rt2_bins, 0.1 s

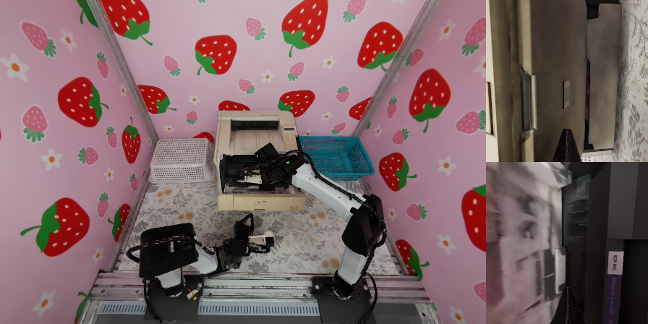R 344 0 194, 37 34 -87, 92 0 39, 0. L 219 31 132, 93 -34 -10, -11 0 -99, 0. Camera -127 55 888, 64 1 -77, 1 -100 0

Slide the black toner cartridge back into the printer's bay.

0 128 128 128 128 128 128 255 128 128 128 128 128 128 255
